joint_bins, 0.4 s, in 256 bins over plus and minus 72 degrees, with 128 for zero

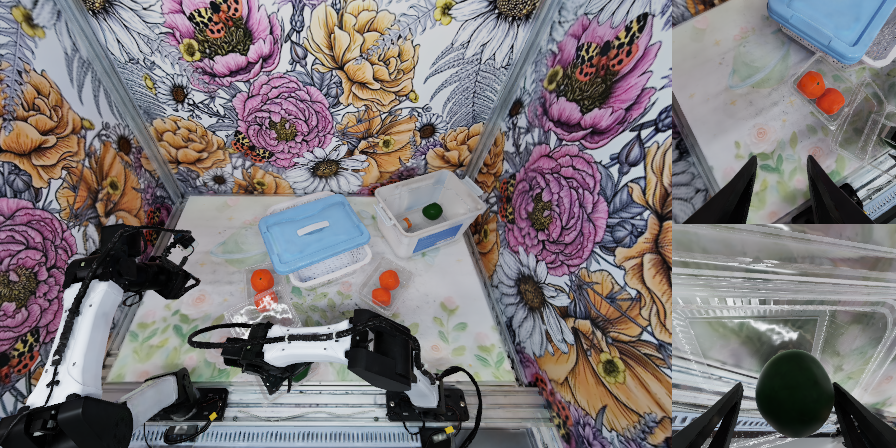R joints 81 117 87 -69 8 47, 76 33 44, 12 -18 -98, 55 -81 21, 88. L joints 15 65 65 -68 22 41, 247 305 209, 45 -27 -85, -51 -86 0, 51. Camera -123 -68 867, 64 -1 -76, 0 -100 1

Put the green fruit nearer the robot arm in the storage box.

128 128 128 128 128 128 205 128 128 128 128 128 128 140
